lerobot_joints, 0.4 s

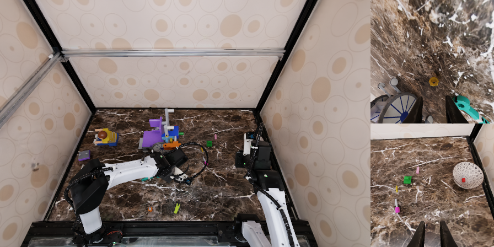R joints -3 49 46 -38 0 0, 278 -320 209, 76 -3 -65, -5 -100 -1, 21. L joints -56 107 73 -40 -16 67, 263 3 63, 38 -7 -92, -79 49 -36, 30. Camera -109 -58 888, 64 -1 -77, 0 -100 1
{"right_j1.pos": -2.7, "right_j2.pos": 48.8, "right_j3.pos": 45.7, "right_j4.pos": -37.6, "right_j5.pos": -0.2, "right_j6.pos": 0.2, "right_grip.pos": 22, "left_j1.pos": -56.3, "left_j2.pos": 107.3, "left_j3.pos": 72.8, "left_j4.pos": -39.8, "left_j5.pos": -15.8, "left_j6.pos": 67.2, "left_grip.pos": 31}

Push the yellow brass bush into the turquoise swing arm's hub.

{"right_j1.pos": -2.7, "right_j2.pos": 48.8, "right_j3.pos": 45.7, "right_j4.pos": -37.6, "right_j5.pos": -0.2, "right_j6.pos": 0.2, "right_grip.pos": 22, "left_j1.pos": -56.0, "left_j2.pos": 107.3, "left_j3.pos": 72.0, "left_j4.pos": -39.3, "left_j5.pos": -16.4, "left_j6.pos": 67.2, "left_grip.pos": 32}
